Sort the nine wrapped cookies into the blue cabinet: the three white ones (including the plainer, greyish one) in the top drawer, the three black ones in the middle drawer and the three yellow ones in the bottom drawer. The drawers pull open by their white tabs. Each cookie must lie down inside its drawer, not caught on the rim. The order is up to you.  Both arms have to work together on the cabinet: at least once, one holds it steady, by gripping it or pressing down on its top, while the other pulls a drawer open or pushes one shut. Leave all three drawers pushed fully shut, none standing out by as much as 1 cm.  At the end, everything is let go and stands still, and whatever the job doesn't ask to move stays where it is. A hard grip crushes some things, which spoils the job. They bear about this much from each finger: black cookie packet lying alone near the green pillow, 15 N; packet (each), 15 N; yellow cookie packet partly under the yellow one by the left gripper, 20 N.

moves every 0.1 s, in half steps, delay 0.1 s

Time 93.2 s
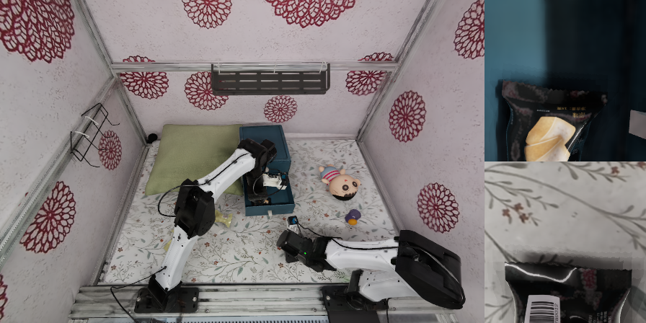C551 R548720325491587549598500519040 L517687358519598493506491401053

R500500500500500500495 L445426523526478486500
R500500500500500500495 L427452525522474491500
R500500500500500500495 L418476526519472494500
R500500500500500500495 L420486527519472494500
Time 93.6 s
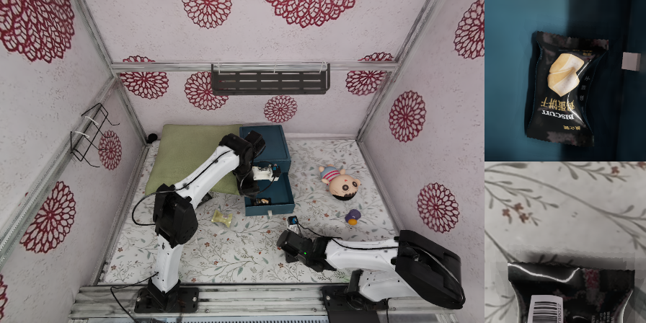C551 R548720325491587549598500519038 L506678359523597504515501401053

R500500500500500500508 L424492528522472493500
L426492529522472491500
L429498532525474490506
L431504533527474490506
